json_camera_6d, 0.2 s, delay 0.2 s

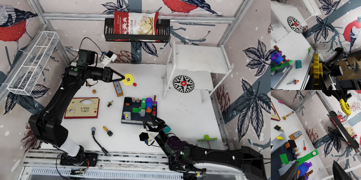R 63 148 751, -53 -71 46, 50 -70 -51, 57. L -65 -60 713, 97 15 18, 18 1 -98, 8. Camera 932, 0 -54 -84
{"right": {"position": [0.063, 0.148, 0.751], "rotation": [-0.683, 0.046, -0.729, 0.497, -0.701, -0.511], "gripper": 0.057}, "left": {"position": [-0.065, -0.060, 0.713], "rotation": [0.148, -0.989, 0.020, 0.177, 0.007, -0.984], "gripper": 0.008}}

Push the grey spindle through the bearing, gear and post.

{"right": {"position": [0.082, 0.207, 0.785], "rotation": [-0.649, -0.332, -0.684, 0.611, -0.763, -0.210], "gripper": 0.058}, "left": {"position": [-0.065, -0.060, 0.713], "rotation": [0.148, -0.989, 0.022, 0.178, 0.005, -0.984], "gripper": 0.000}}
